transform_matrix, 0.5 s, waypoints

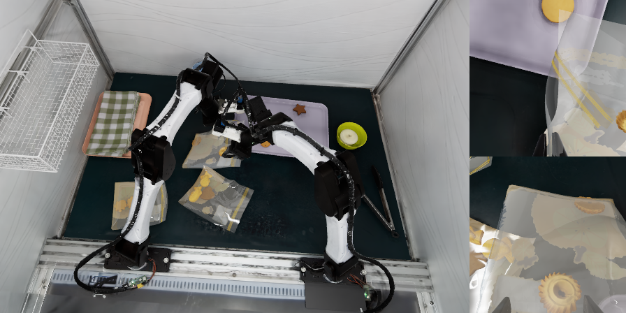R 355 50 118, 1 67 -74, 99 -8 -6, 52. L 452 80 124, 7 -32 -95, -98 -18 -1, 4. Camera -117 14 961, 47 1 -88, 6 -100 2
right matrix: 0.101 0.995 0.006 0.355 0.736 -0.079 0.672 0.050 0.669 -0.064 -0.741 0.118; gripper: 0.052
left matrix: 0.165 -0.984 0.065 0.452 -0.931 -0.177 -0.320 0.080 0.327 -0.008 -0.945 0.124; gripper: 0.004

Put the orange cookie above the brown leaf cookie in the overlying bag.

right matrix: 0.097 0.995 0.006 0.355 0.738 -0.076 0.670 0.019 0.668 -0.060 -0.742 0.148; gripper: 0.053
left matrix: 0.167 -0.984 0.066 0.452 -0.930 -0.179 -0.321 0.080 0.327 -0.008 -0.945 0.124; gripper: 0.000
